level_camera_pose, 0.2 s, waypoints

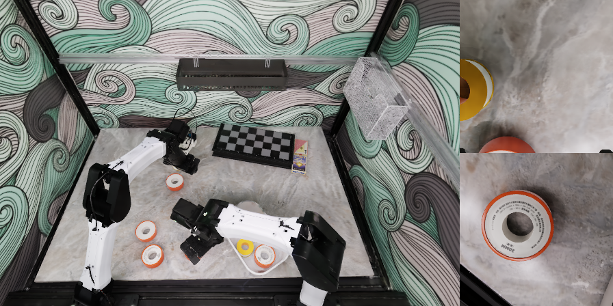R -76 788 291, -15 98 12, 70 3 71, 91. L -172 811 610, 15 95 29, 90 -1 -43, 84. Camera 888, 0 77 64, 100 -1 0
R481697323485598512570503571091 L457703403515595529590499457084

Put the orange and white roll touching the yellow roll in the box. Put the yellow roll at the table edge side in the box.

R475702324483598514567500574092 L451704408512594531593500464085
